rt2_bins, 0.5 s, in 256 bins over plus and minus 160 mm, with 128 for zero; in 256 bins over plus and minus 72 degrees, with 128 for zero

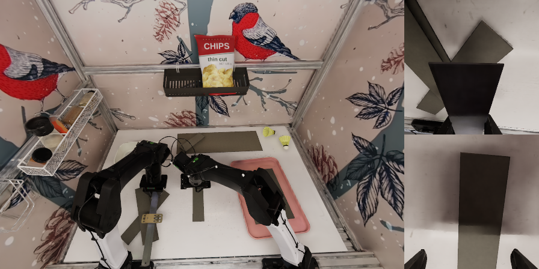R 327 47 41, 23 4 -97, 5 -100 -3, 79. L 261 218 86, -26 9 -96, 1 -100 -10, 27. Camera -62 18 811, 68 -1 -73, -2 -100 -1

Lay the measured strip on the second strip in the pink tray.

0 128 128 124 128 128 128 26 128 128 128 128 128 128 218
